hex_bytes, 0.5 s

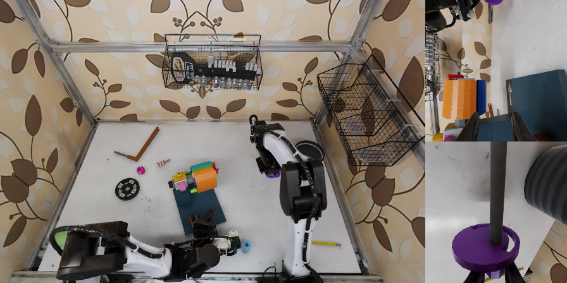R 232 808 493, 38 92 0, 91 -38 16, 20. L -19 795 312, 28 24 93, 4 97 -26, 34. Camera 901, -1 78 63, 100 2 0

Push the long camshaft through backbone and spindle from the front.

8BA88876C7EFA9F420FFF800800800800800800A21
